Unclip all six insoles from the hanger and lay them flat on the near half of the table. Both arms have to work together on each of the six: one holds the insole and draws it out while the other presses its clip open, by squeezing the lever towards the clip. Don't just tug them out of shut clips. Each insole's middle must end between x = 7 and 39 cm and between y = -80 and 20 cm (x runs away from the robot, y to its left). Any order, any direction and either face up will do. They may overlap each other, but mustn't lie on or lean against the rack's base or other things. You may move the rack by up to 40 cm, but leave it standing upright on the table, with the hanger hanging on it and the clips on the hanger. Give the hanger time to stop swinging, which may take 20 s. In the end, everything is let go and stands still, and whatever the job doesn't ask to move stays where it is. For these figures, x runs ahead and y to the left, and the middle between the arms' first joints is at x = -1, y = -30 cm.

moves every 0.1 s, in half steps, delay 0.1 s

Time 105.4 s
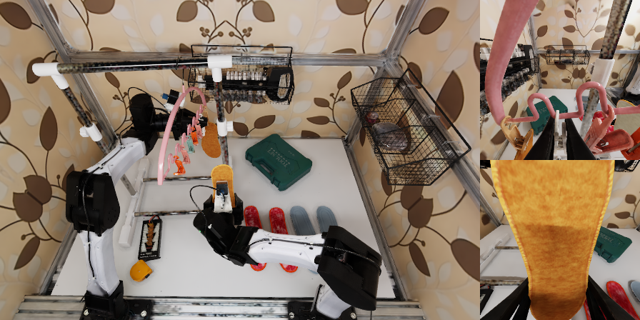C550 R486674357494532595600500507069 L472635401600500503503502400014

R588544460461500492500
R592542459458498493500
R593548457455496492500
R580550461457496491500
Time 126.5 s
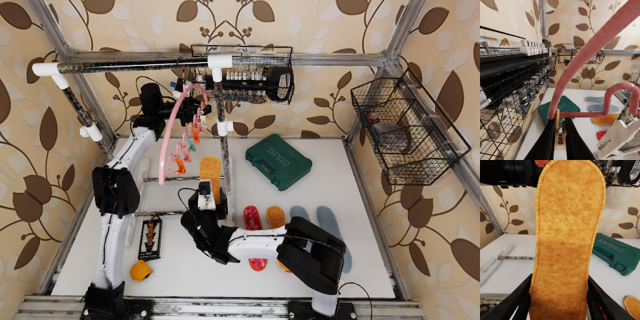C550 R475674363495518598600499506070 L474638420600500506506500400014

R576532462468500494500
R593538457463500491500
R575526465470500493500
R579528466468502494500
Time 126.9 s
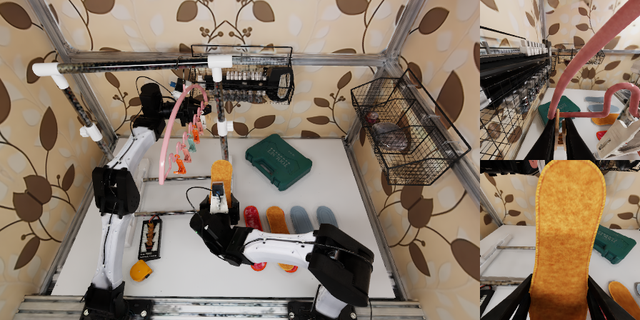C550 R484675357493531595600500507070 L474638420600500506506500400014

R584540462463500491500
R592542459460500488500
R595542456455500490500
R594550452450500489500
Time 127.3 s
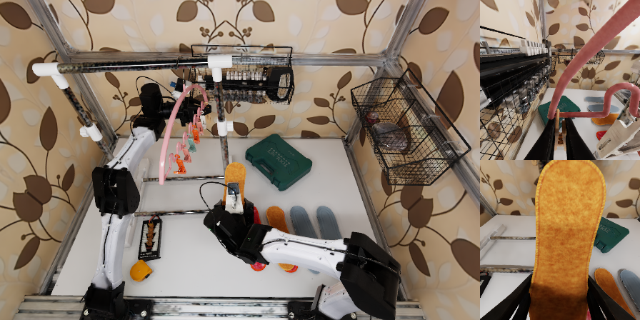C550 R494676354493544589600501508070 L474638420600500506506500400014

R573550459458500488500
R566558457455498485500
R560564457449496485500
R556566460443494487500
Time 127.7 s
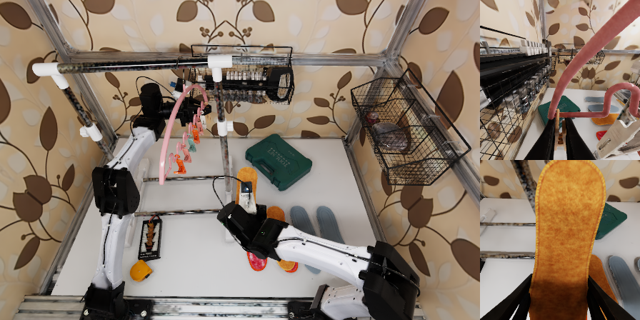C550 R503682350493561579600500508070 L474638420600500506506500400014

R547562463442494490500
R529554465442492492500
R517556469442490492500
R515564468442488490500
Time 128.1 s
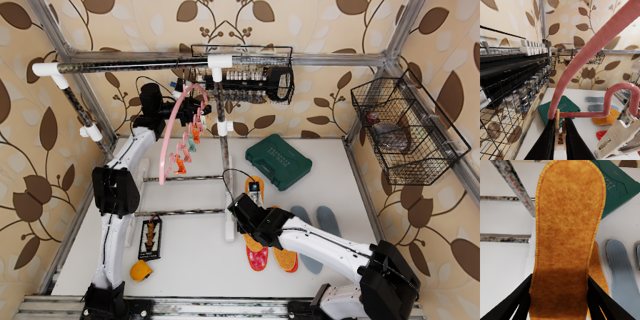C550 R510690348495580560600500509070 L474638420600500506506500400014

R518566465439488488500
R519562462440488490500
R517560463440488490500
R516566465451488491500
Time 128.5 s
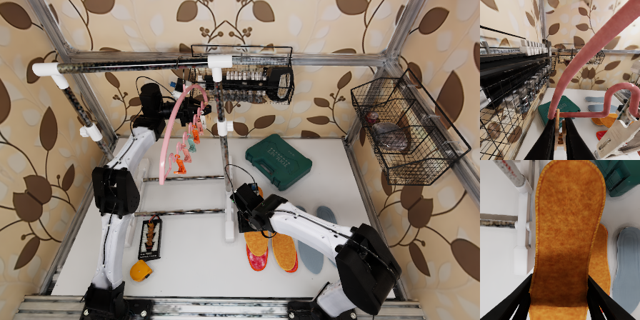C550 R511700346496593536599500512070 L474638420600500506506500400014

R514566466461490492500
R513562468470492493500
R514552472477494495500
R515542476484496495500
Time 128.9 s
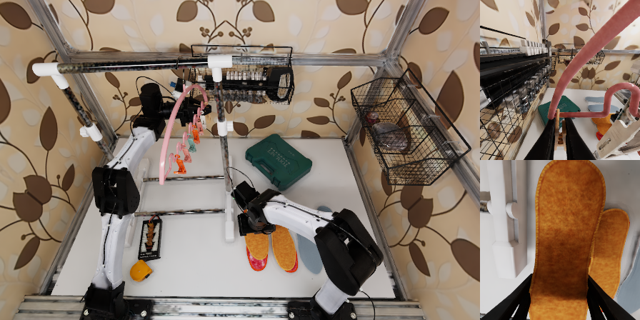C550 R511709344496598519599501516070 L474638420600500506506500400014

R518538477487496494500
R517534480490498495500
R517534482492498494500
R519534481491498492500
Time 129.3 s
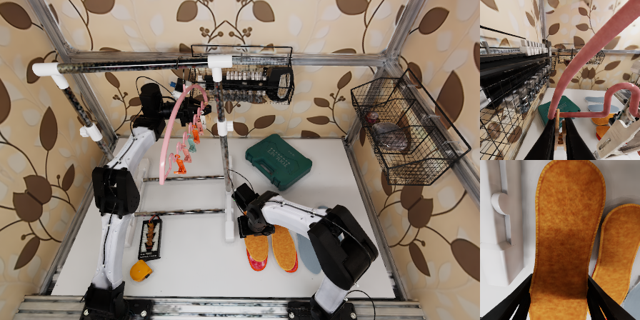C550 R511713344495598517599502517070 L474638420600500506506500400014

R517532482491498492500
R517532482491498492500
R518532479491500492500
R520526479491500492500
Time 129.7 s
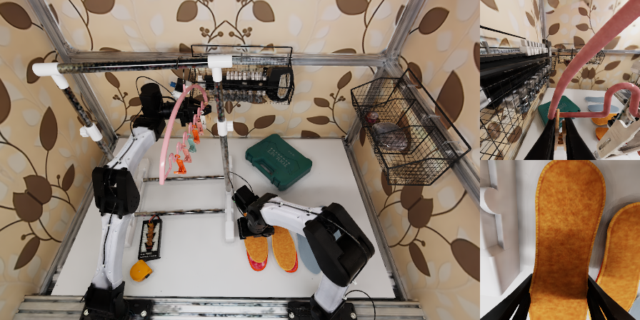C550 R511717344495599516598502517070 L474638420600500506506500400014

R520520479491500492500
R518514479493500492500
R520514479491500492500
R520514479491500492500
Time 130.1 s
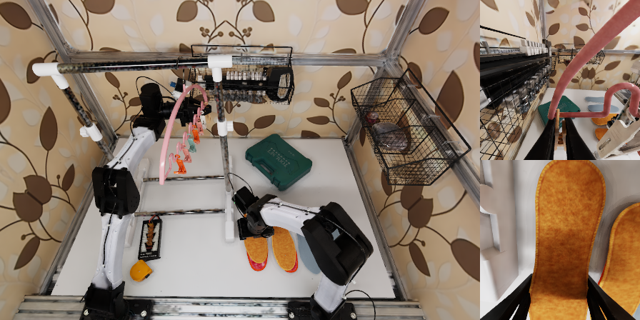C550 R511718344495598517598502517070 L474638420600500506506500400014

R519512481491500492500
R516508484494500494500
R511504490496500495500
R508502493
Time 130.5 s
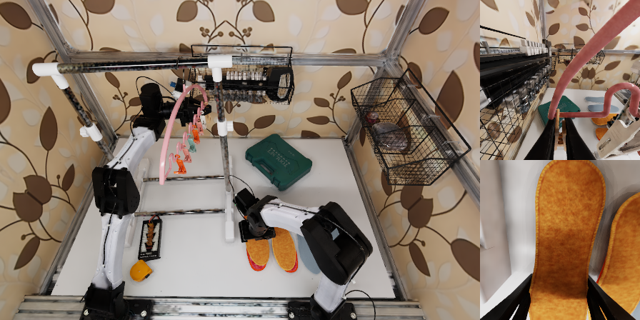C550 R513719342497599514599501517070 L474638420600500506506500400014

R504498499
hold
hold
hold
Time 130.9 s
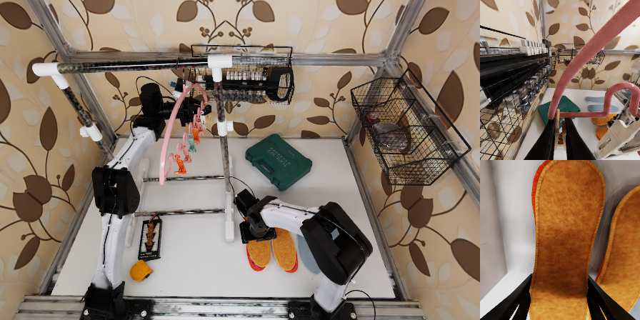C550 R513720341498599512599500517070 L474638420600500506506500400014

hold
R500492500502500499518 L500500487500500500537
R500484500502500499518 L503500476500500500537
R498466494501500502511 L501494479502500499521
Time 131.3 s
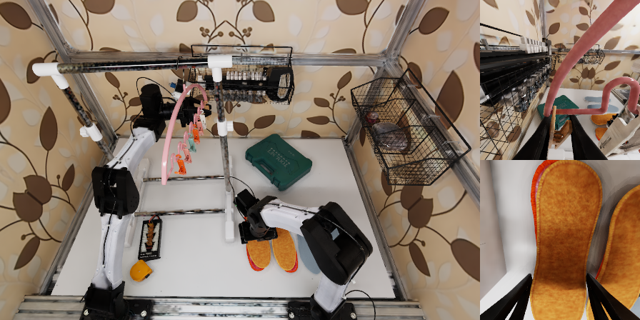C550 R514720341499599512599499517082 L474640420600501507507496400038

R497446492 L503466478514502498500
R495418491 L503440478522504497500
R491396492506500504500 L503436476522506497500
R491404492506500504500 L505440475522506497500
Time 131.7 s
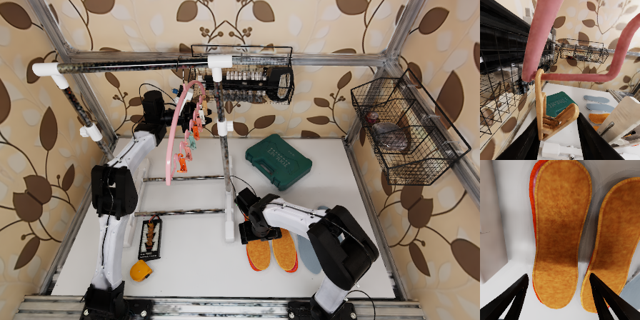C550 R515714339500599512599498517087 L474645420600502509509491401049

R495412485 L490442476520504498500
R499426479 L480446477520502498500
R501438483 L477460480516502499500
R497456491 L465482488510502499500
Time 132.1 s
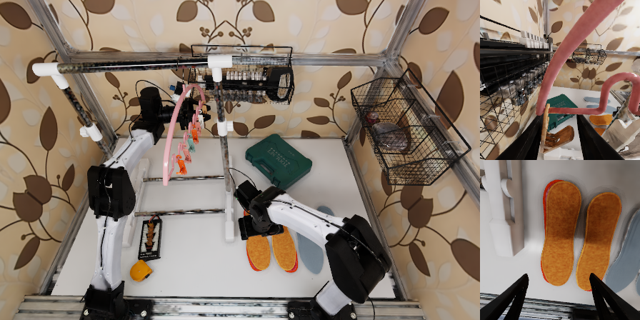C550 R515702338499599513598499518087 L473639418600501509509496401049

R496470495 L461502496504500501500
R493478498 L465508497
R490478501504502505500 L470502493503500501500
R489478504506502504500 L477494489504500501500
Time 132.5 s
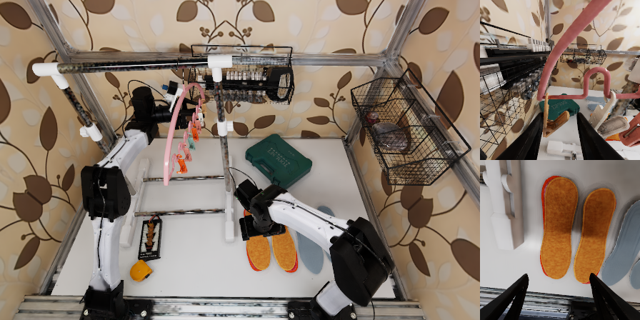C550 R516700336501599511598497518087 L467639418599501512512497401049

R487478506506502506500 L479492488506498500500
R487480506506502506500 L478490490506498500500
R493486504 L477492493506494500500
R497494503 L476494497506490500500
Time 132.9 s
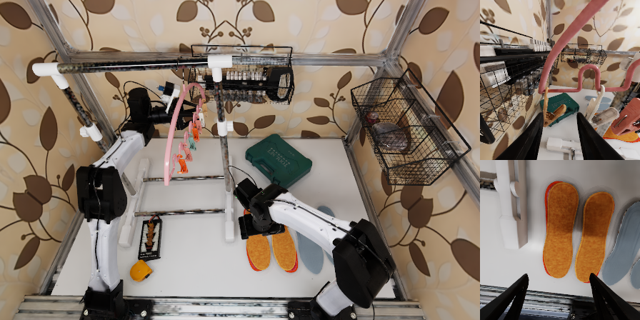C550 R515698337499599513598499517087 L465638417599501513513497401049

L480496498506492500500
L487492500506494500500
L492494503506496500500
L494496502
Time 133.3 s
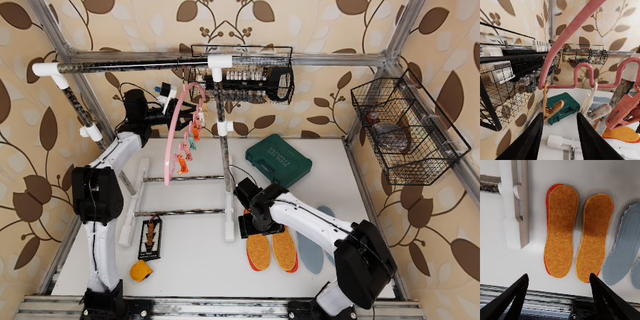C550 R514697337498599513599499517087 L463638416599501516516497401049

L494498502
L494498500
L494498500
L496496499
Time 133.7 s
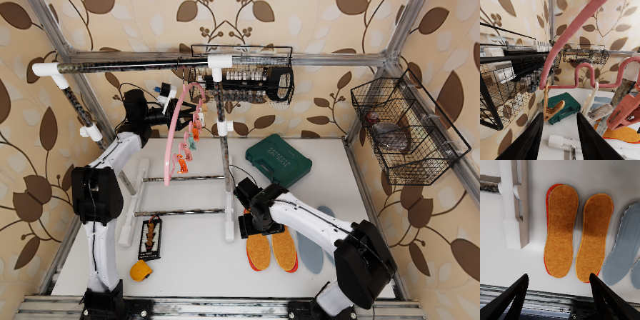C550 R514697337498599513599499517087 L463638417599500517517498401049

L497496499
L500498500
hold
hold
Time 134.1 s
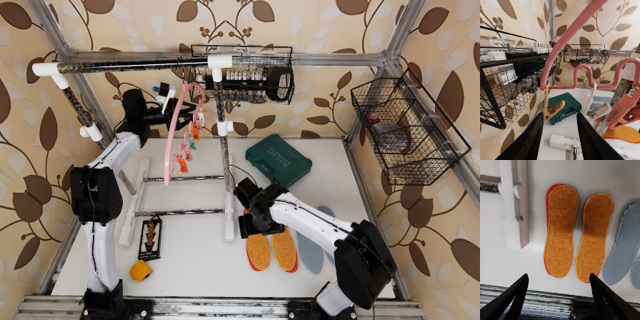C550 R514697337498599513599499517087 L462637416599500517517500401049

hold
hold
hold
hold
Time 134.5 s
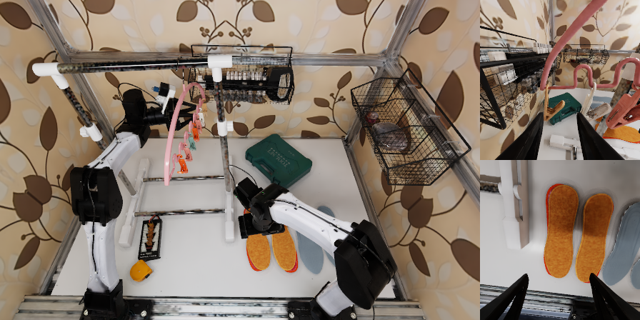C550 R514697337498599513599499517087 L462637416599500517517500401049

hold
hold
hold
hold
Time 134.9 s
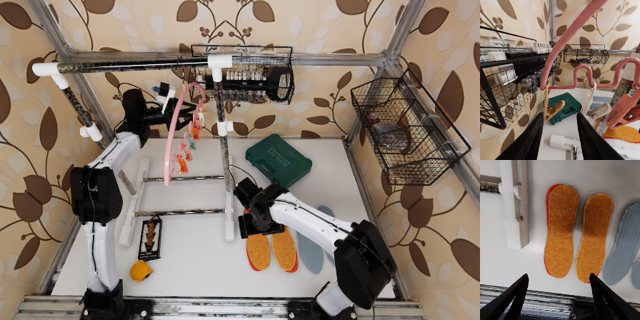C550 R514697337498599514599499517087 L462637416599500517517500401049

hold
hold
hold
hold
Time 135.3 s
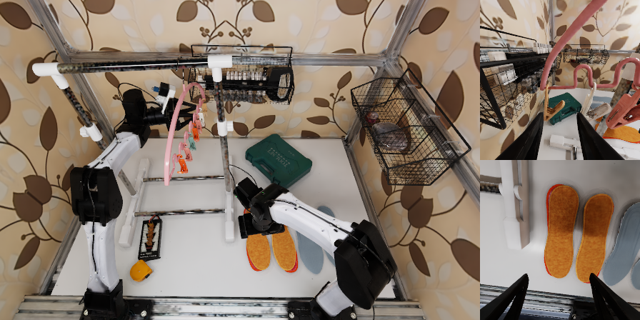C550 R514697337498599514599500517087 L462637416599500517517500401049

done
